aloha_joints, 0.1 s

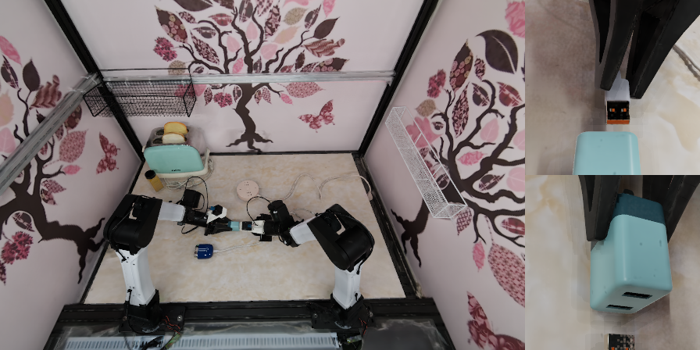R joints 34 107 41 27 -29 -51, 306 -2 30, 29 78 -56, 91 -6 40, 12. L joints -11 117 55 -6 65 67, 319 82 26, -4 -92 -40, -100 5 -1, 26. Camera -123 -56 869, 64 0 -77, -2 -100 -1
[-0.198, 2.049, 0.953, -0.105, 1.143, 1.175, 0.29, 0.590, 1.875, 0.712, 0.473, -0.503, -0.886, 0.14]

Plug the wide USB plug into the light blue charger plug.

[-0.198, 2.049, 0.953, -0.106, 1.143, 1.175, 0.00, 0.612, 1.924, 0.749, 0.484, -0.477, -0.871, 0.00]
